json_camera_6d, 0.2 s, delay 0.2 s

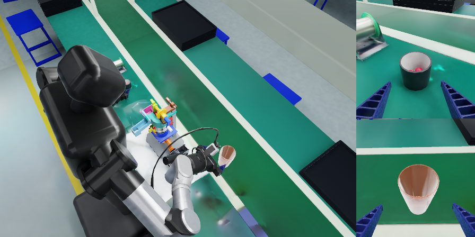R 196 189 1143, 72 -12 68, 55 71 -45, 102. L -361 -206 1548, 38 -62 69, 92 33 -21, 75. Camera 1228, 0 -53 -84
{"right": {"position": [0.196, 0.189, 1.143], "rotation": [0.431, -0.698, -0.572, 0.545, 0.706, -0.452], "gripper": 0.102}, "left": {"position": [-0.361, -0.206, 1.548], "rotation": [0.098, -0.712, -0.695, 0.921, 0.329, -0.207], "gripper": 0.075}}

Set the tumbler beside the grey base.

{"right": {"position": [0.216, 0.186, 1.153], "rotation": [0.425, -0.694, -0.581, 0.545, 0.709, -0.448], "gripper": 0.102}, "left": {"position": [-0.361, -0.206, 1.548], "rotation": [0.098, -0.712, -0.695, 0.921, 0.329, -0.207], "gripper": 0.075}}
